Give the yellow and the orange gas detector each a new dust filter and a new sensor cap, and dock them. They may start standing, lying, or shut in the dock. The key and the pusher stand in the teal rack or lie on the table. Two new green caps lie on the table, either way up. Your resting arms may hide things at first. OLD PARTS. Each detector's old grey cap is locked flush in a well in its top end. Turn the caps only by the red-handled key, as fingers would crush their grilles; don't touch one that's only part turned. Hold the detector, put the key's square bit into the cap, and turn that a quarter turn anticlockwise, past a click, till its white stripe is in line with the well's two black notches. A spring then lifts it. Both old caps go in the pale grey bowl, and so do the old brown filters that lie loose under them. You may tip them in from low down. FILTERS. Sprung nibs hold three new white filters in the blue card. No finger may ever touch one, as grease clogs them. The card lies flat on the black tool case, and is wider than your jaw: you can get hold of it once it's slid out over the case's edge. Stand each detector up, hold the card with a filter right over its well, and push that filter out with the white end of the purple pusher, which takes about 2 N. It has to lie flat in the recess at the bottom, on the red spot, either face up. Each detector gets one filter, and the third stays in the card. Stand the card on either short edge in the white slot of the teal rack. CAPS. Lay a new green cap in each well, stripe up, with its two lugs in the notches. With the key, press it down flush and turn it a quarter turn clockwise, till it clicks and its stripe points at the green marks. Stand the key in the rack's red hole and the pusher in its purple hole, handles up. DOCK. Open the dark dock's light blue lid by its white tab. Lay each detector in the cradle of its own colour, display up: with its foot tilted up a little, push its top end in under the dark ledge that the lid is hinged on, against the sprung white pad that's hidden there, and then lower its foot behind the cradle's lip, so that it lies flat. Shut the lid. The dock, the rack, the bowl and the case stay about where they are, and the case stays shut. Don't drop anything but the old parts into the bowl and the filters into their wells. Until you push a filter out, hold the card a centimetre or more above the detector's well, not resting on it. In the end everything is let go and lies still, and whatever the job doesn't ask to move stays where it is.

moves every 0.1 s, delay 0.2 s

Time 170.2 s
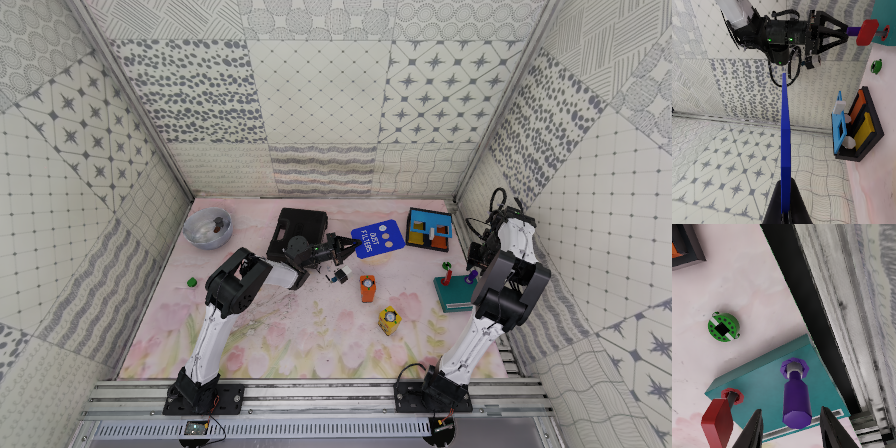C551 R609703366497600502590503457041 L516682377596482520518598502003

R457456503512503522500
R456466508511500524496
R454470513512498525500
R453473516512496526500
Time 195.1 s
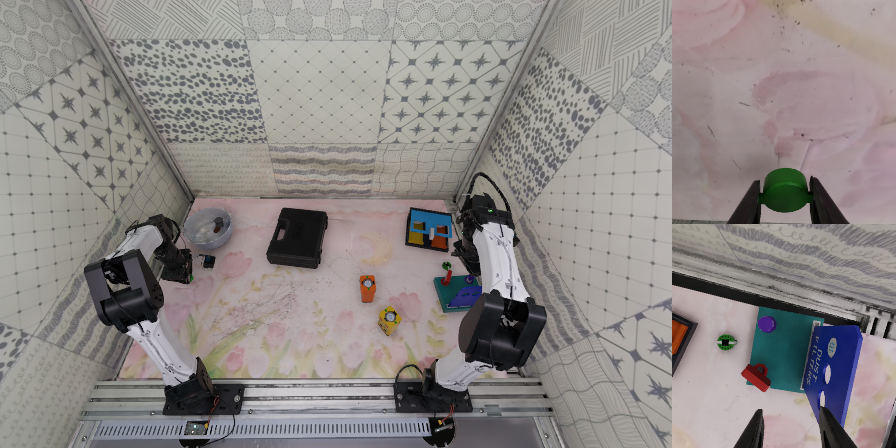C551 R596682356534594504528494404041 L373715363499600497512497401035

R502529535497482513505
R501528535497482513500
R501529534497483512505
R501530532497483512500
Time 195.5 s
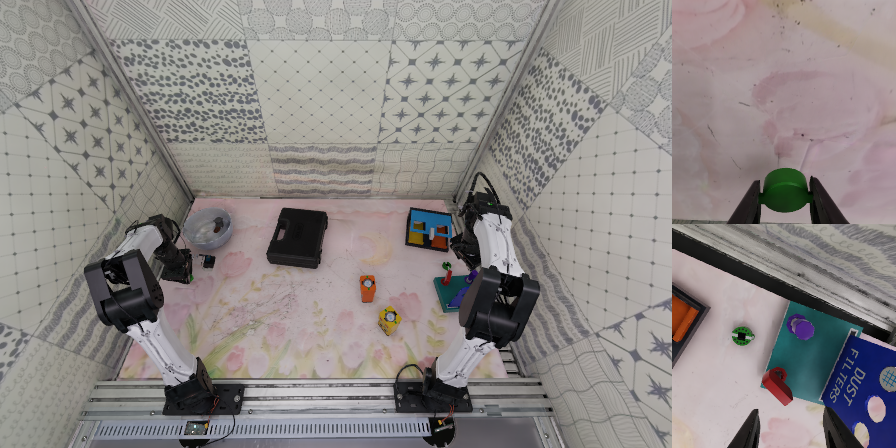C551 R597691366521598503543493410046 L373715363499600497512497401035

R500533528497484512500
R500535525497485511500
R500536519497488510500
R499533515498490508500
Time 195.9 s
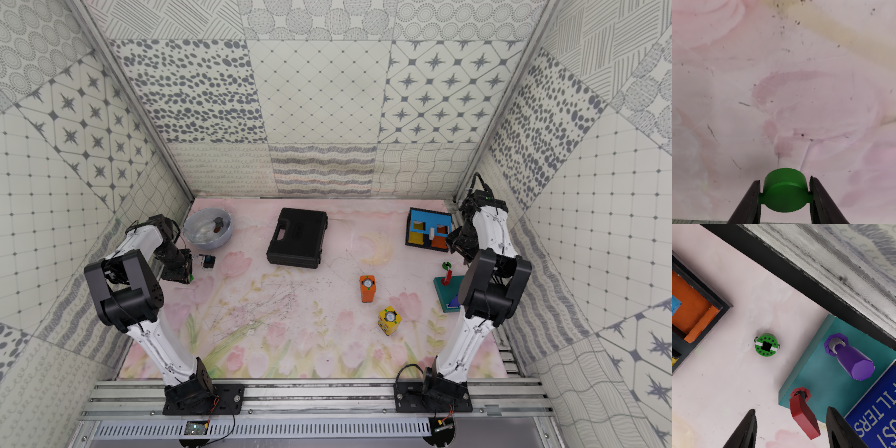C551 R598700376510599502556496418050 L373715363499600497512497401035

R500528511499493506500
R500519508500495504500
R501516507501496503500
R501516505501497502500
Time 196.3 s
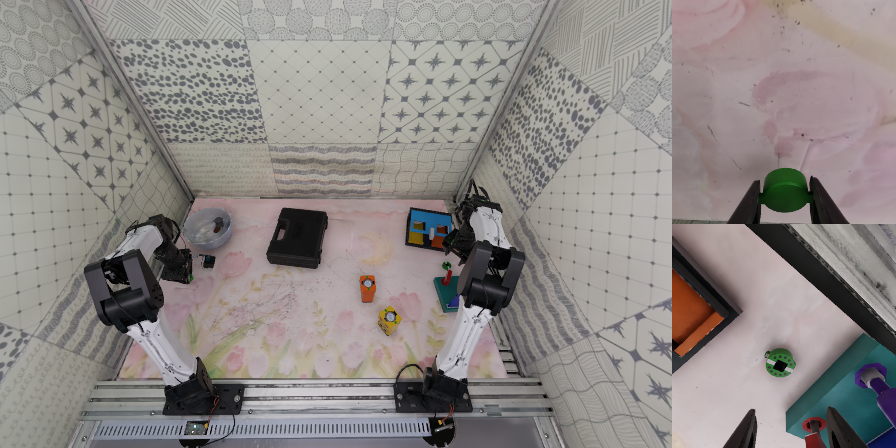C551 R598709380503600499564497423050 L373715363499600497512497401035

R501517504
R501519502
R500522499498499503500
R499523498497499503500
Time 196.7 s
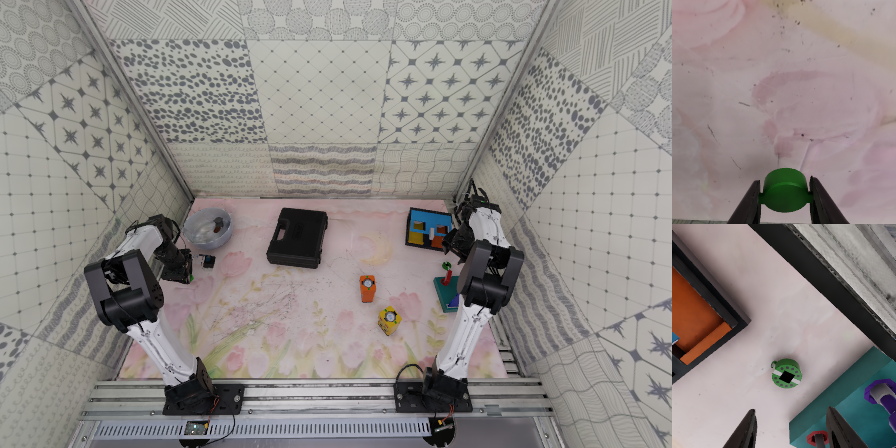C551 R598711382504600502566499425050 L373715363499600497512497401035

R499523498497499503500
R499521497497499503500
R499517496497499503500
R499514496497499503500
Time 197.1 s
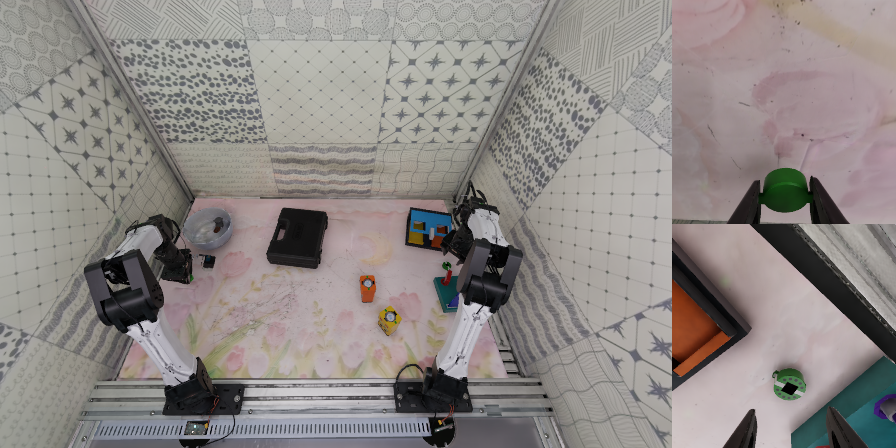C551 R598714383503600502566499425050 L373715363499600497512497401035

R499513495498499502500
R499512495498499502500
R499512495498499502500
R499509496
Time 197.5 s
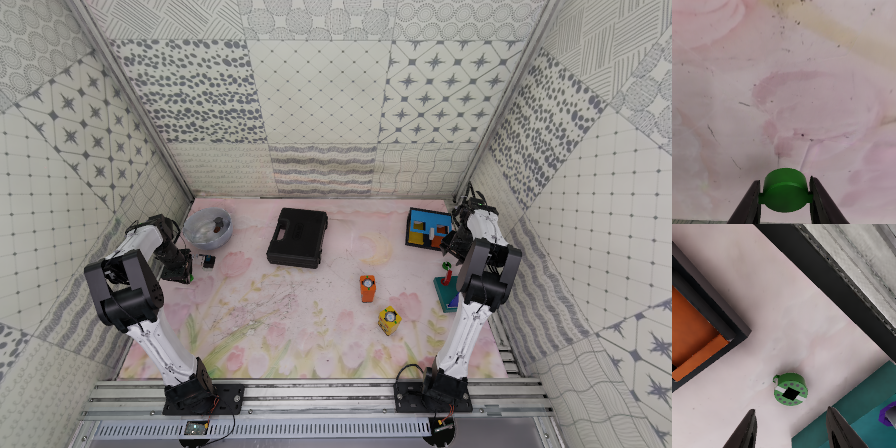C551 R598716383502600501567499425050 L373715363499600497512497401035

R499506498
R499504499
R499502499
hold
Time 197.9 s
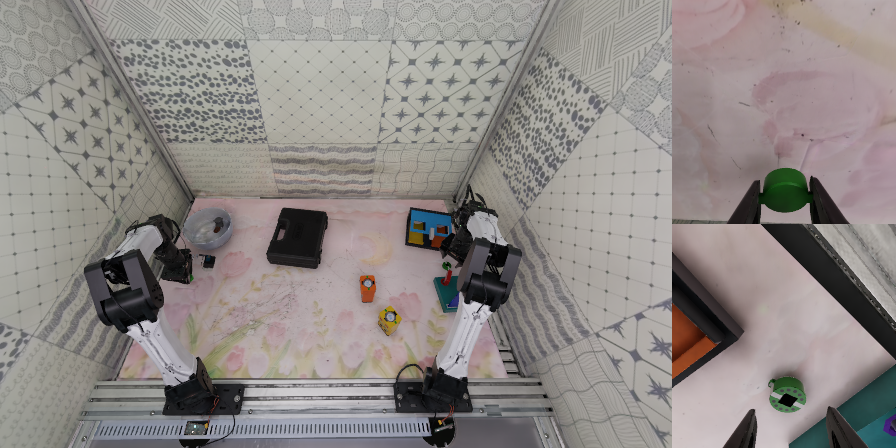C551 R598718382501600500567499426050 L373715363499600497512497401035

hold
hold
hold
hold
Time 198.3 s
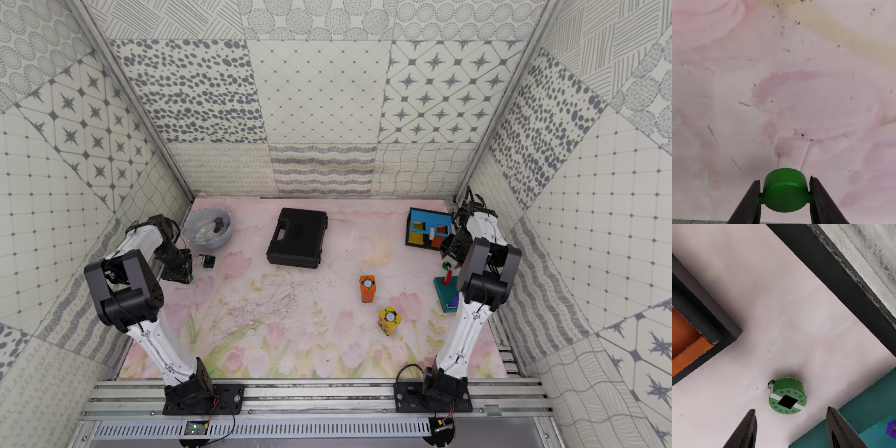C551 R598718382501600500567499426050 L373715363499600497512497401035

R498503501
R496506501
R495507501
R495508502500501500496
R496508503
R496507503
R496508502
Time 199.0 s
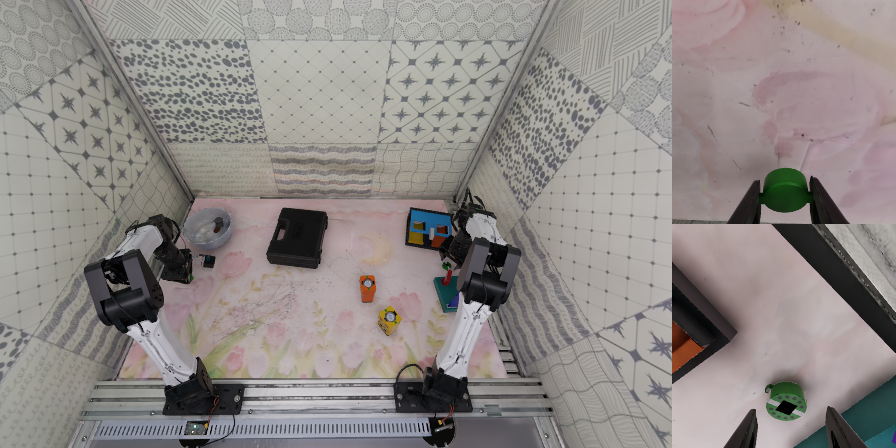C551 R598720382501600500567499426048 L373715363499600497512497401035

R496509502
R496507502
R496505503
R497502503
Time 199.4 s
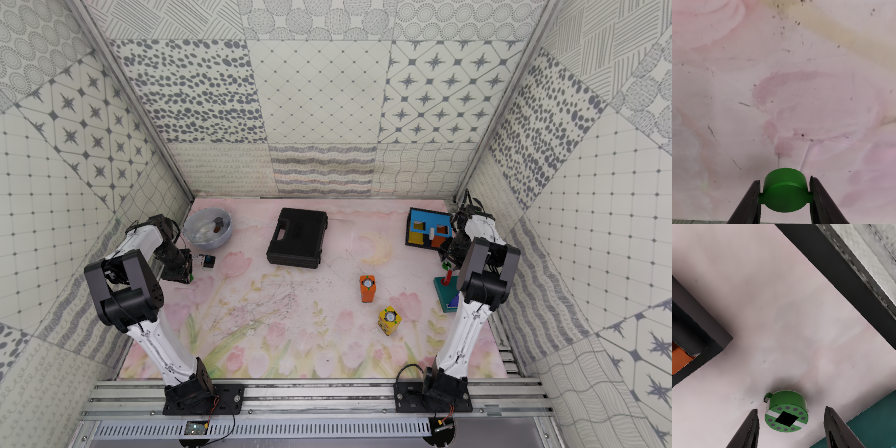C551 R598722382501600500567499426047 L373715363499600497512497401035

R496500503
R496500503
R496500502
R497500502
R498500501
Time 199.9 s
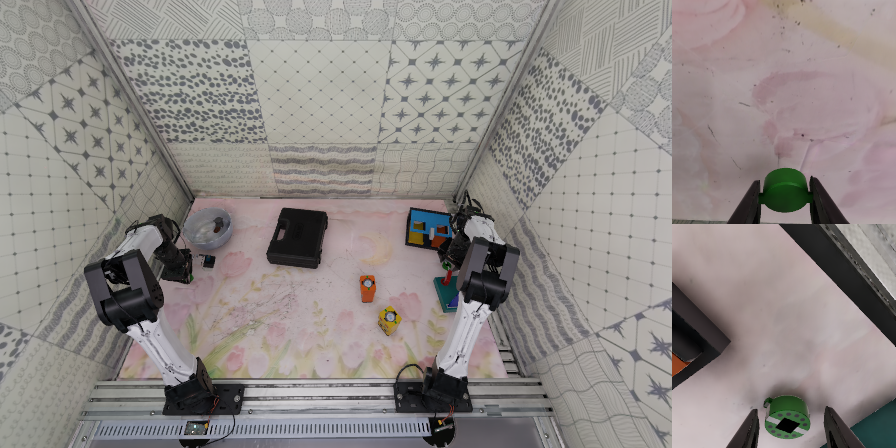C551 R598723382501600500567499426047 L373715363499600497512497401035

hold
hold
hold
R500500501500500500473 L507498498500498496490
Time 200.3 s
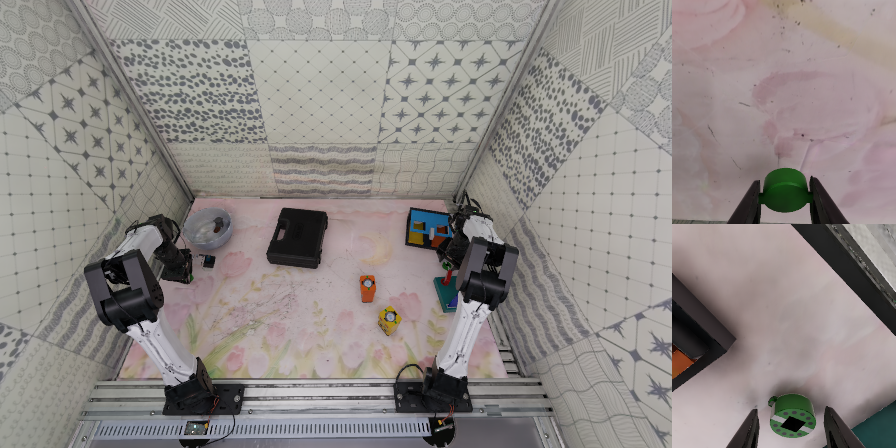C551 R597723382501600500566499425047 L373715363499600497512497401035

R500500500500500500473 L515495497500496492490
R500500501500500500485 L527490494500494487490
R500500501500499500492 L537485491500492483490
R500500501500499500492 L543481490500491480490
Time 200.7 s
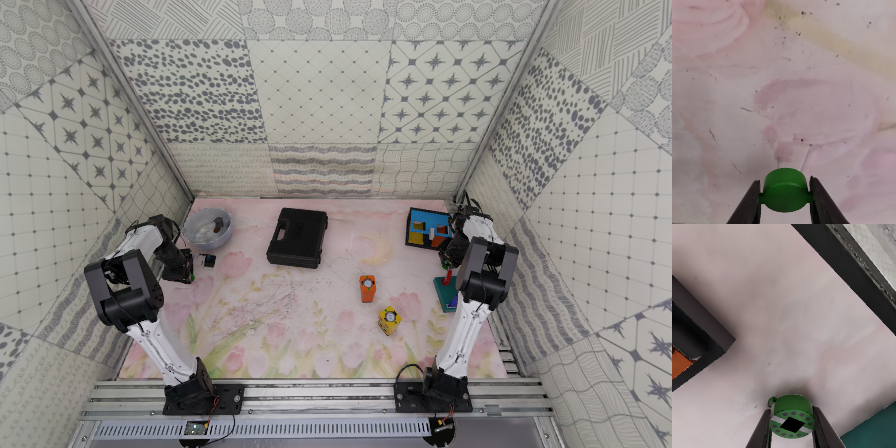C551 R597723382501600500566499425029 L375715363503600498514497401035

R500500501500499500492 L547476489501490478490
R500496501 L549474487501490477490
R500493501 L550476485500490476490
R500488500 L551477484500490476490
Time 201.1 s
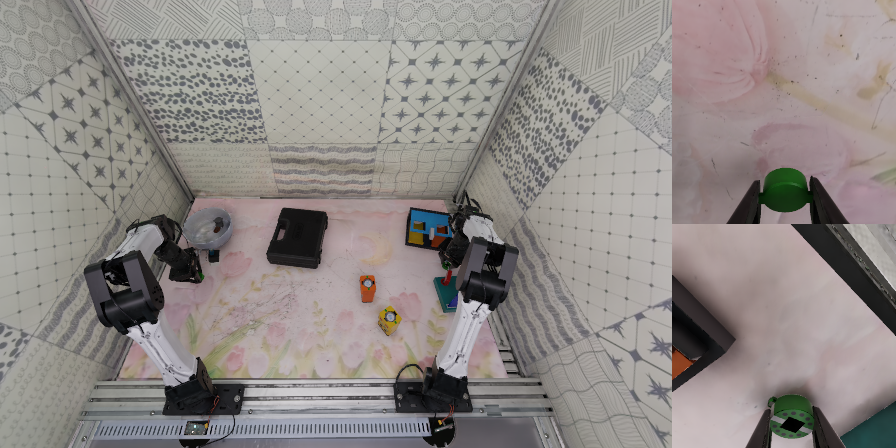C551 R597723382501600500566499425029 L385711362521598500522495403035

R500483499 L551478485499490475490
R498473498 L551477486500490475490
R496464497500498500490 L550476487500489475490
R490456494501494500490 L547477488500490477490
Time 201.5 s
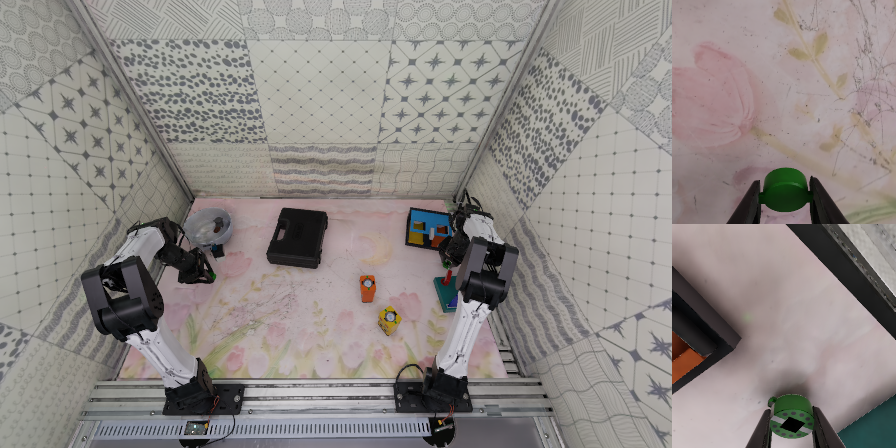C551 R597722383501600499566499425029 L398706360541591503530490405035

R484449491501491500490 L542478490501491480490
R480444488501489500490 L537480493501492482490
R475445487502485499490 L538480493502491480490
R470452484503482499490 L541478493502490479490
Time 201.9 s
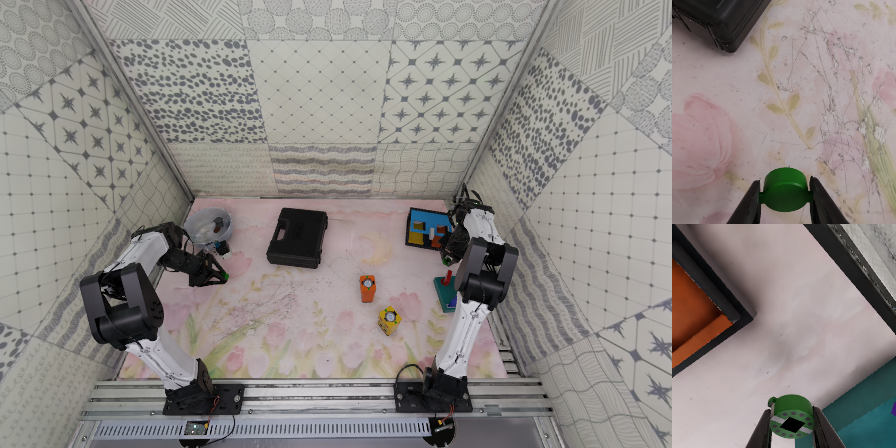C551 R594714382500600497570498428029 L410701357557582507536483408035

R465463480502479500490 L545477492502490477490
R463472477501478500490 L546474494503490476490
R463477477500477500490 L546474495503489475490
R464479478501477500490 L544474496503489475490
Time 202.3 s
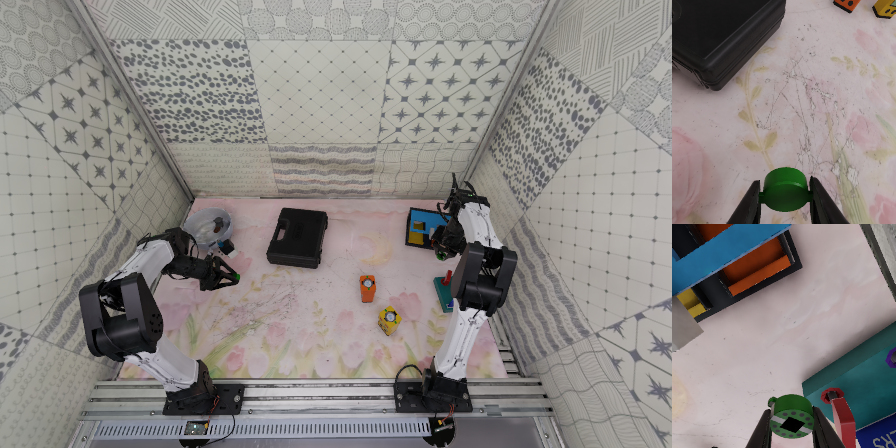C551 R584703379500600499581499441029 L421697354570570513540475412035

R464478480502477500490 L544473497503489475490
R464478479502477500490 L543472498504489475490
R465477480503477500490 L542472500504488475490
R465478479502477500490 L541471501505488475490
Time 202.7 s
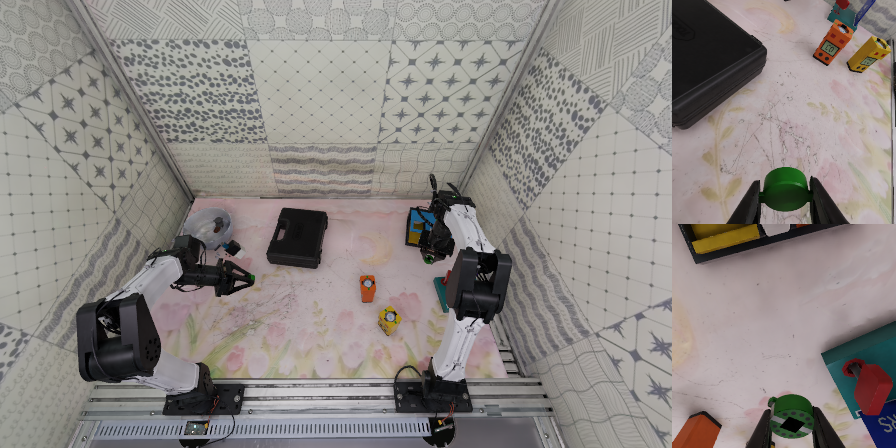C551 R571701374500600498592499462029 L435692351582554520543466417035

R465479479502477500490 L540469504505488475490
R465480478502478500490 L538466506506488475490
R466480478502478500490 L537462508507488475490
R466480477502478500490 L537460508508487475490
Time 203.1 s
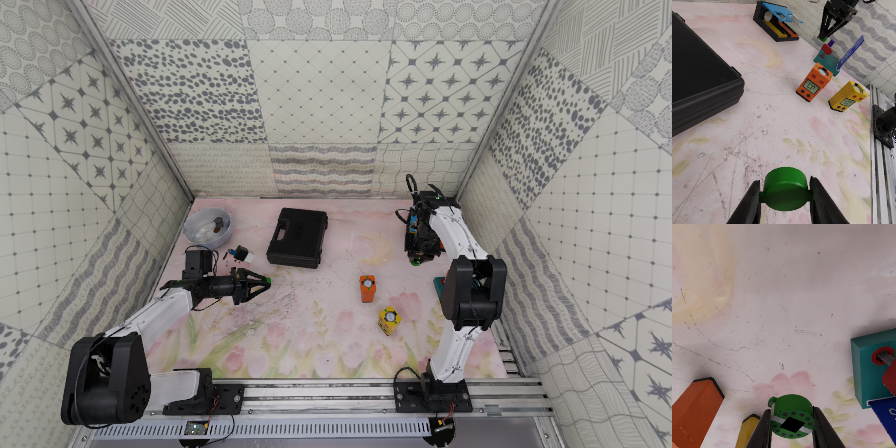C551 R559697370500600499599500484029 L448690347588537529544455423035

R467480478502478500490 L536458509509485475490
R467481477501478500490 L535456509510483474490
R468481478501478500490 L532454510511481473490
R468481478501478500490 L529454510510480473490
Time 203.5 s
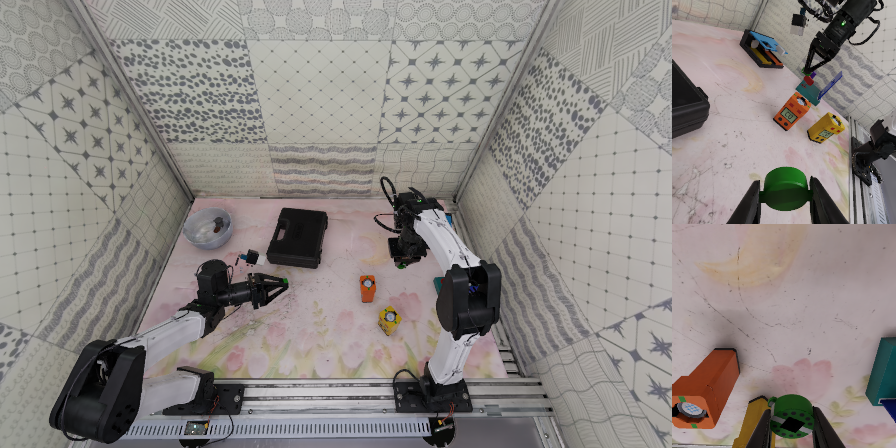C551 R546694365500600499600500507029 L462686345592520534539444427035

R468481479502477500490 L527453509511479472490
R468481480503478500490 L524452507511479471490
R480481486504484501490 L510458509510481477490
R485488489504487501490 L495463510509484482490
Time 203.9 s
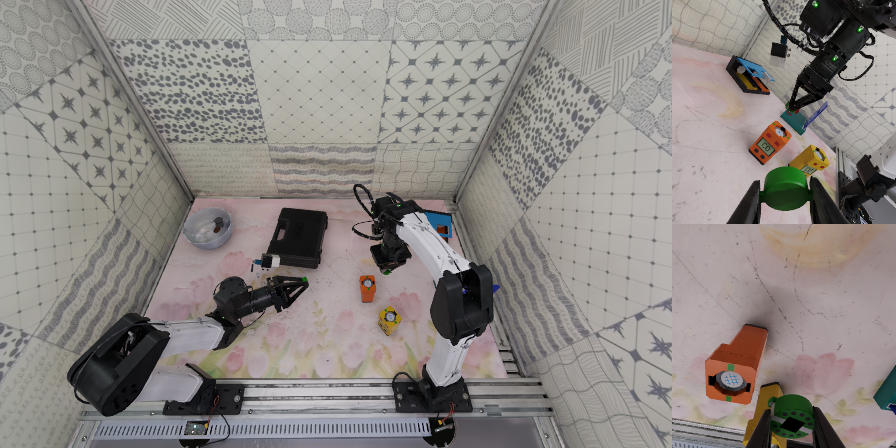C551 R534693359501600497595500530029 L477681344591503542535438430035

R488494491504489501490 L485466511509486487490
R487498491504489501490 L486474508508490491490
R490498492504491501490 L489481504506493493490
R495499495504493501490 L490483502506494494490
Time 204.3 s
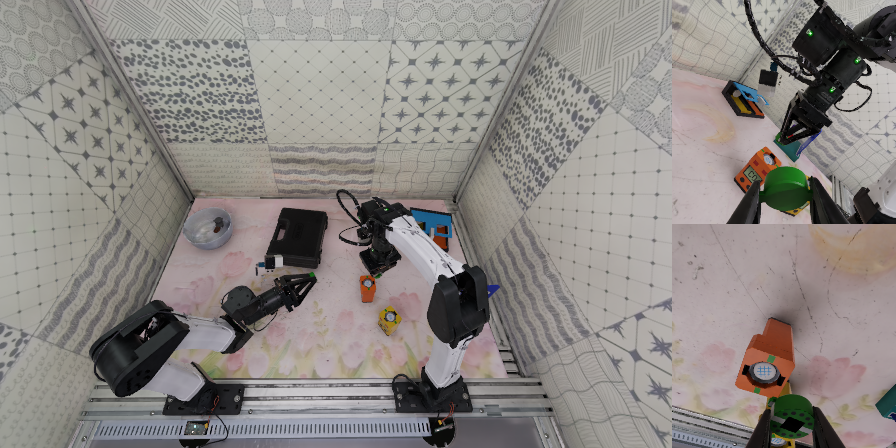C551 R527693356501600497590500543029 L480676345586491551535436431035

R498499498504495501490 L492485500506496495490
R499500498504496501490 L494488499505497496490
R498500498504496502490 L497490499504499498490
R498500498504496502490 L498493499
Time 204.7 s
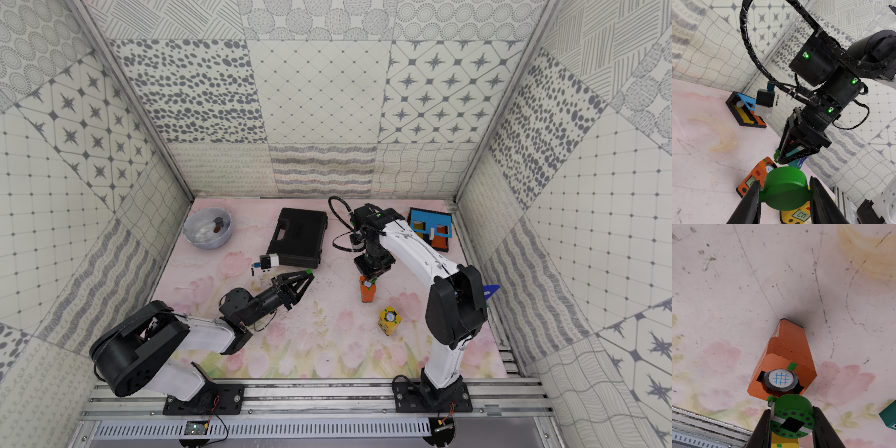C551 R524695354501600497587500549029 L478674346583487555536437431035

R498500498504496502490 L500497499
R498499498504496501490
R498498498504497501490 L501503500
R500495499504497501490 L501504500
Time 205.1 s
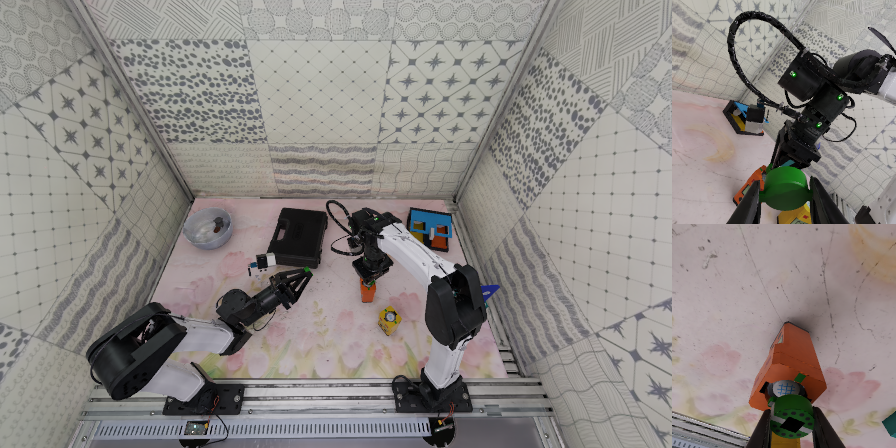C551 R523699353501600497586500551029 L478671346582483555535438429035

R501494499504498501490 L501503500
R502493499504499501490 L501503500
R503492498503499501490 L501503500
R503491498503499501490 L501503500
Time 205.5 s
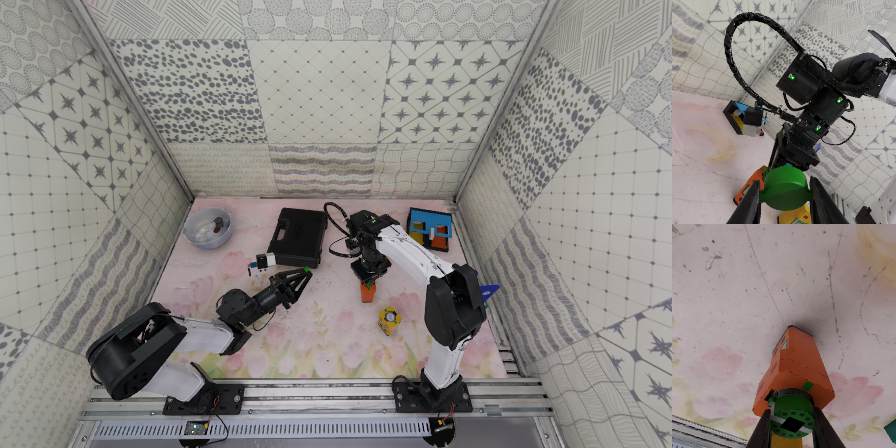C551 R522700353501600498585500552029 L477671346582483555535439429035

R503491498503499501490 L501503500
R502492499503499501490 L501502500
R502494499
R501498500
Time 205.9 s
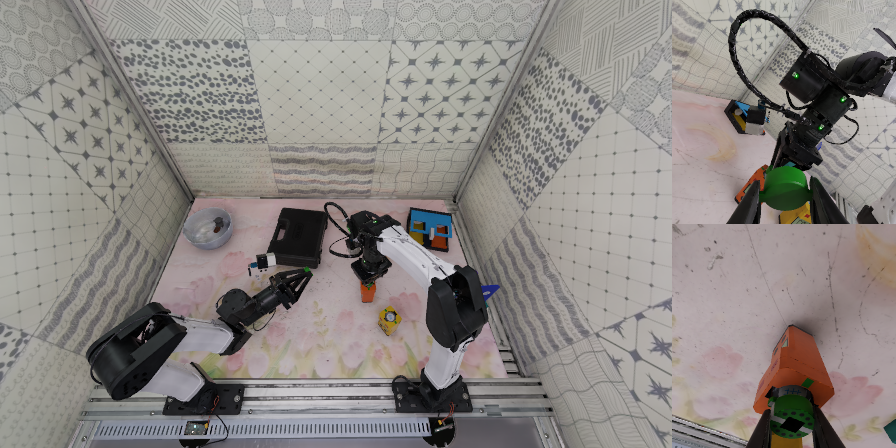C551 R522699353500600499585500553029 L478671346582484555536439429035

hold
hold
hold
hold
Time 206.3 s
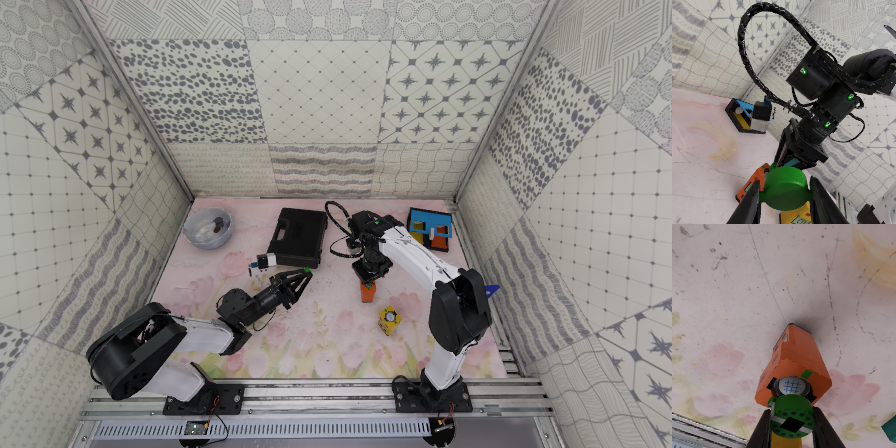C551 R522697353499600500585500553029 L478672346582485555536439430035

R501503502
R502505503
R502507503
R501508504
R501506503
R501505503
R502505502
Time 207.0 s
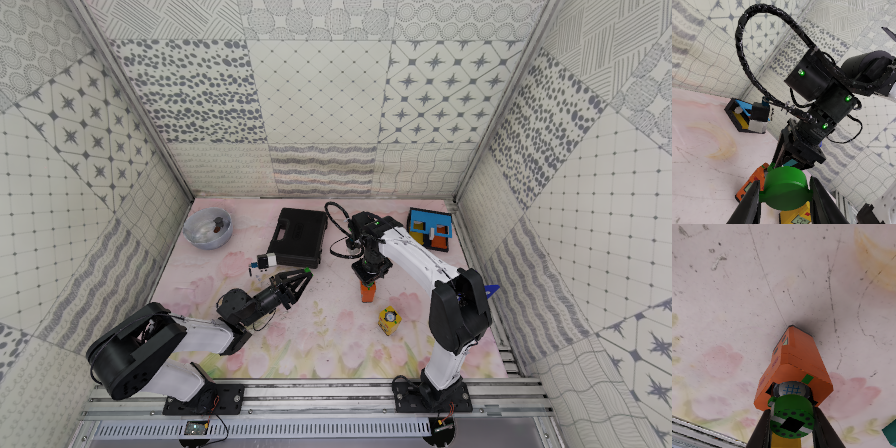C551 R522698353499600501584500554029 L478672346582485555536439430035

R502505502
R502505501
R502504501
R502504501
R501504501
R501504500
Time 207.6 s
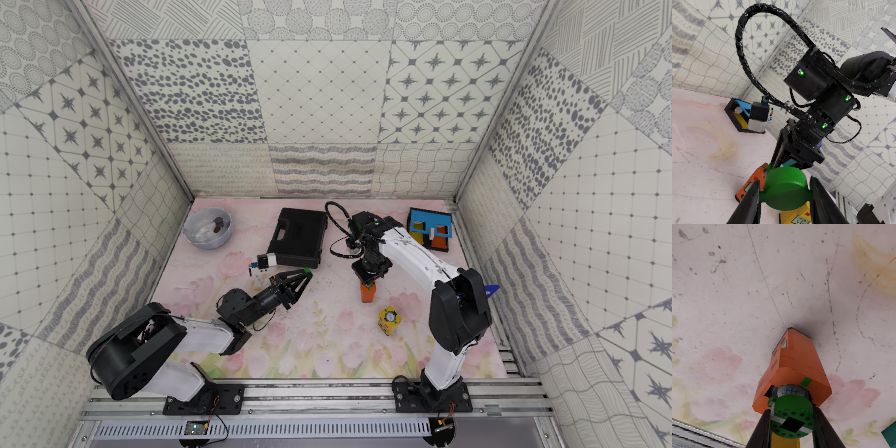C551 R522699354499600501584500554029 L478672346582485555536439430035

R500503500
hold
hold
hold
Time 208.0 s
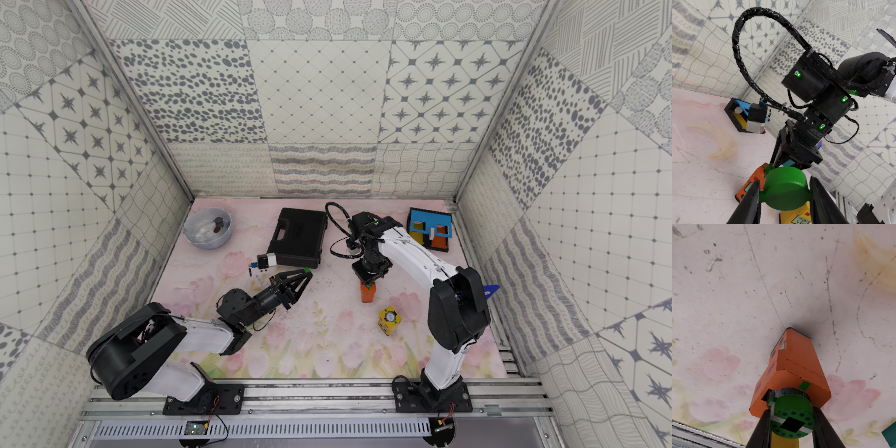C551 R522700354500600500584500554029 L478672346582485555536439430035

hold
R498500499
R496500497
R497500497
R498500498
R498500498
R498500499
R498500498
R498500499
R498500499
R498499499
R498499499
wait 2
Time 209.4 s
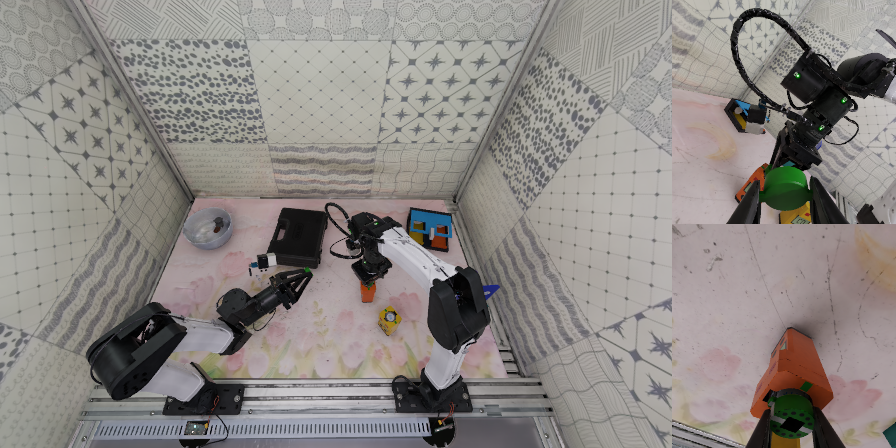C551 R522700353500600500584500554029 L478672346582484555536439430035

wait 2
R501500500
R502500501
R502500501
R503501501
R503503501
R503504501
R502505501
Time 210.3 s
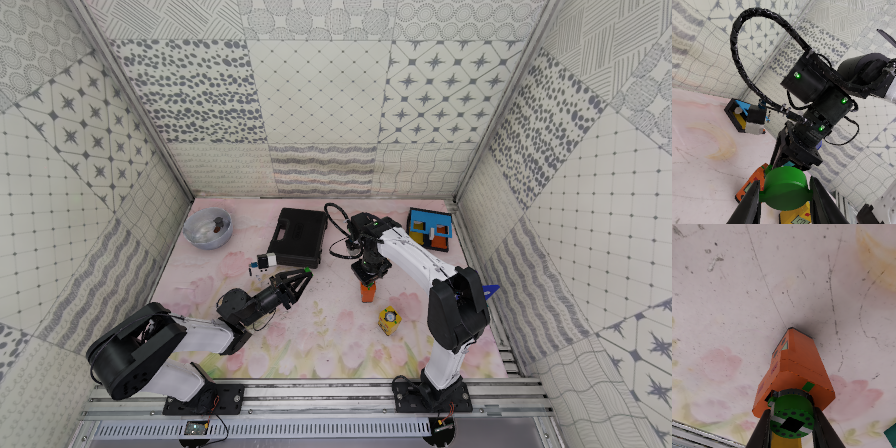C551 R522700353500600500585500553029 L478672346582484555536439430035

R501505502
R501504502
R502503502
R502502501
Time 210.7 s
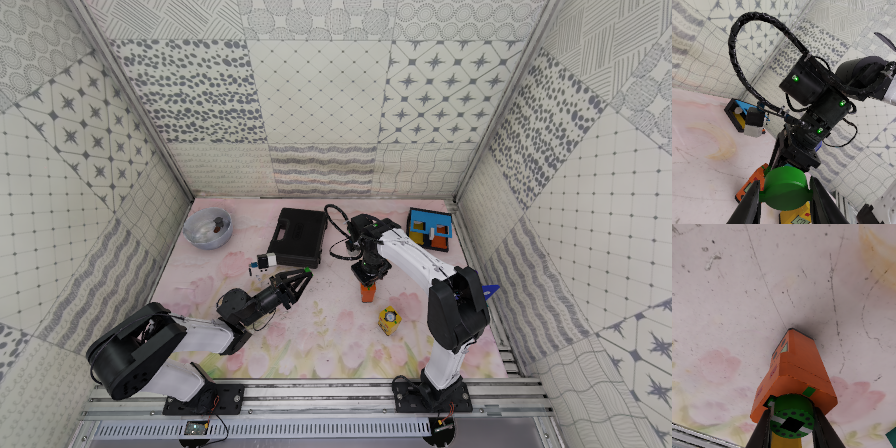C551 R522701353500600500585500553029 L478672346582484555536439430035

R502502501
R501501501
R502501501
hold
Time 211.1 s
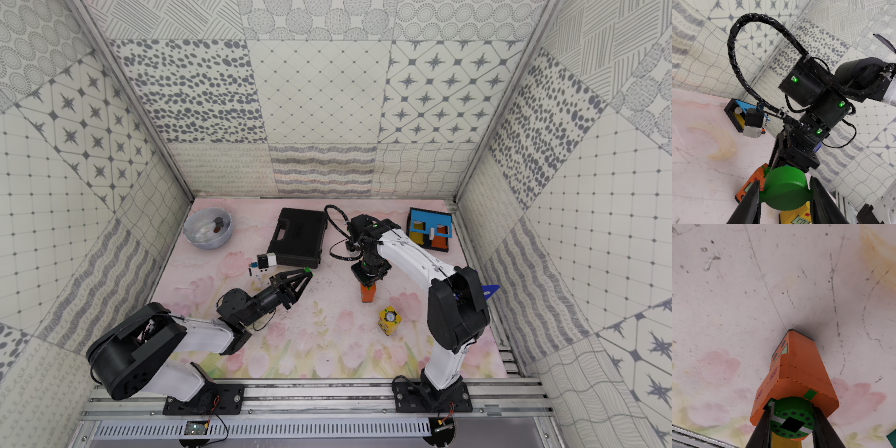C551 R522702353500600500584500553029 L478672346582484555536439430035

hold
R501500501500499500514
hold
R501500500500500500496
R500500500500500500488
R500500500500500500494
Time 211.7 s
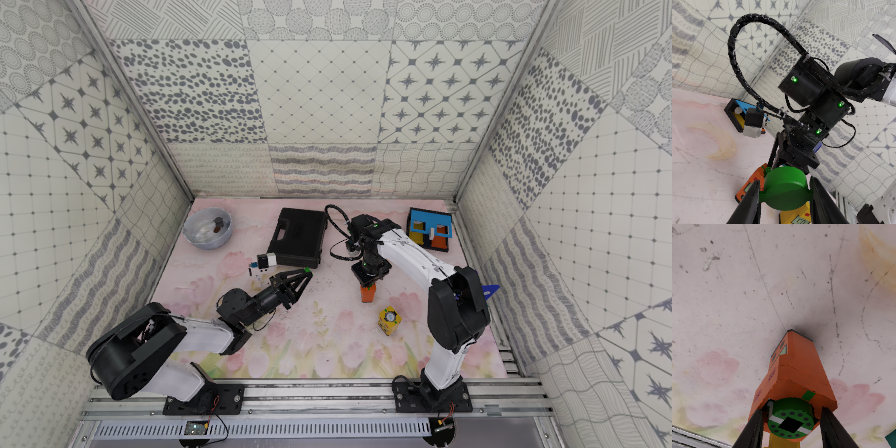C551 R522702353500600501584500554038 L478672346582484555536439430035

hold
hold
hold
R500500500500500500514
R500500500500500500514
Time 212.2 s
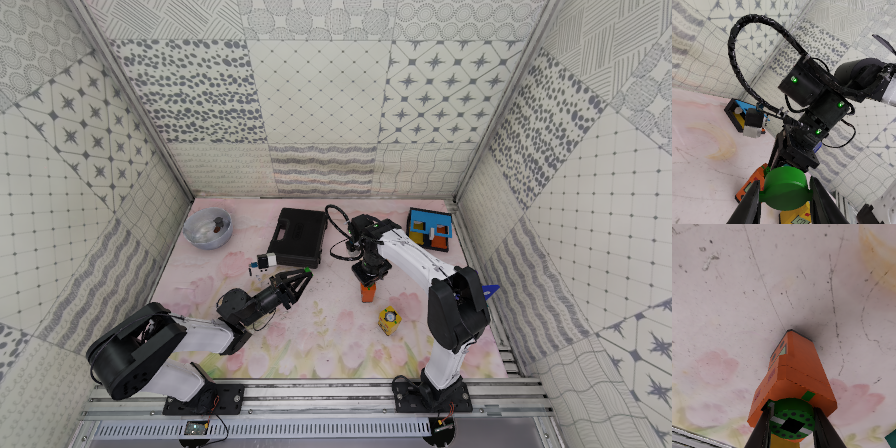C551 R522702353500600500584500554030 L478672346582484555536439430035

R500500500500500500508
hold
hold
hold
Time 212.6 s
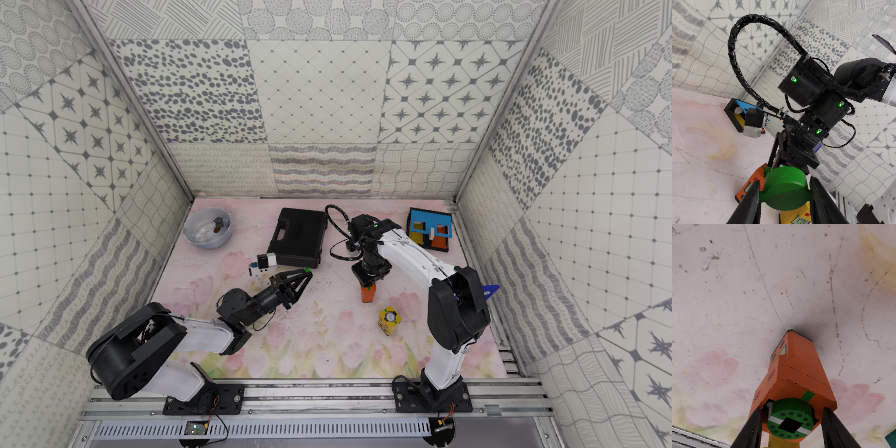C551 R522702353500600500584500554043 L478672346582484555536439430035

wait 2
R499486500
R499473499499501501500
R494471498494505506500
R490477496489509511500
R486488490484513515500
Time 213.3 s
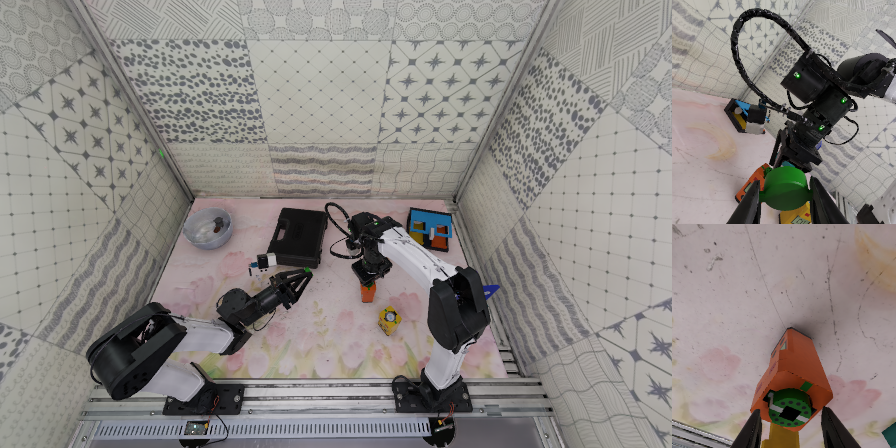C551 R522698354499600501584500554043 L478672346582484555536439429035

R481494486480515517500
R474492485480515518500
R470487488481516520500
R467484489481516520500
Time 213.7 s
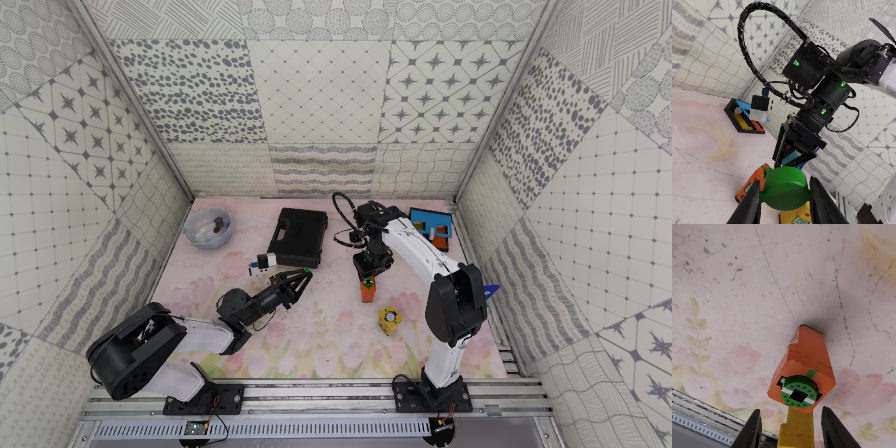C551 R520695354488599490589515544043 L478672346582484555536439429035

R467482489480517521500
R465481490479517520500
R465479491479517520500
R464476492479517520505
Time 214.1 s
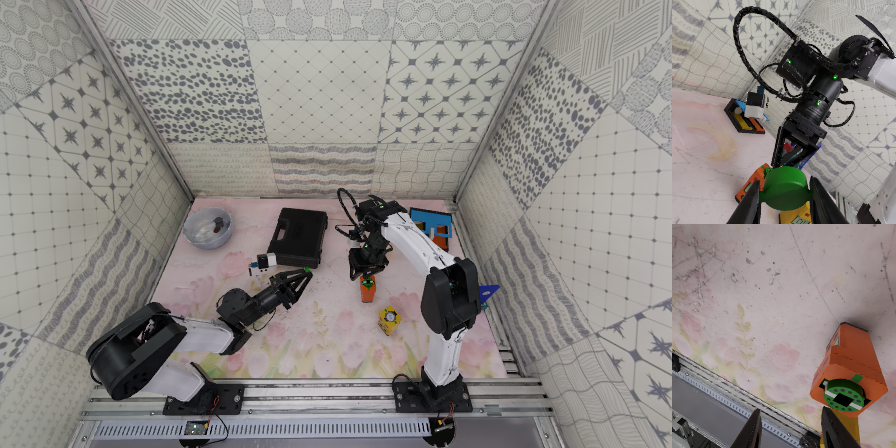C551 R512692352469593478589536527043 L478672346582484555536439429035

R464474493479517520505
R464472494478517520500
R464471495477517521500
R465469496477517521500
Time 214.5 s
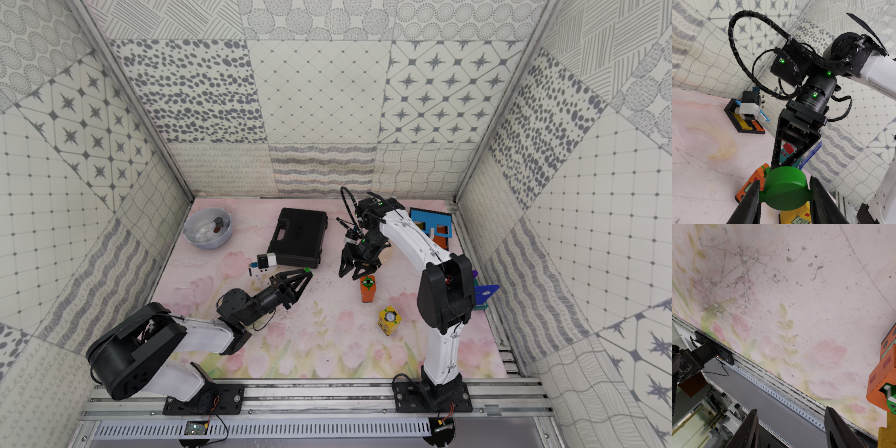C551 R503688351451582470585553506047 L478672346582484555536439429035

R466468498477516521500
R468465500477516521500
R469464502477515521500
R471462503478514522500
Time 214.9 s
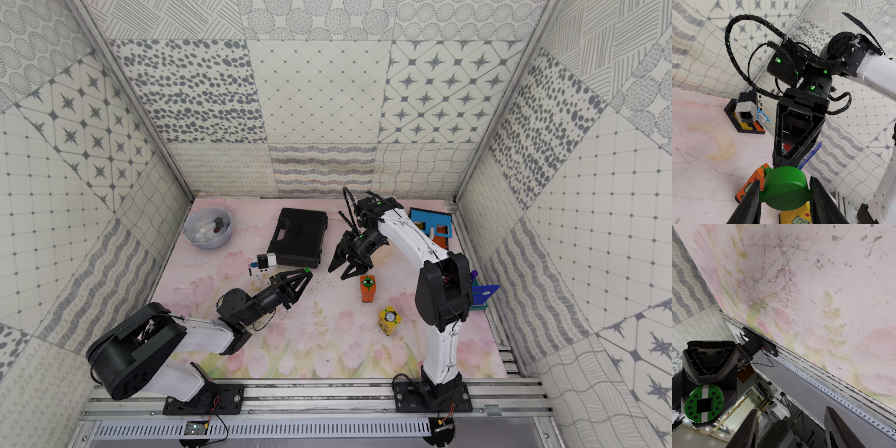C551 R495681349434566464574565482047 L478672346582484555536439429035

R473461503478514523500
R480470502483510518500
R487477500489506513500
R492477499495503509500
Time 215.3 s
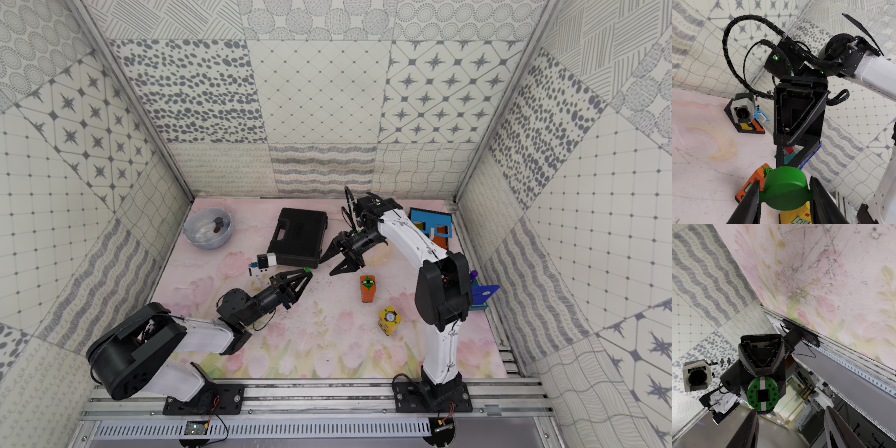C551 R488675350420547463559570460047 L478672346582484555536439429035

R494480498497501508500
R496482497498501506500
R496483497499500506500
R497485497500500505500
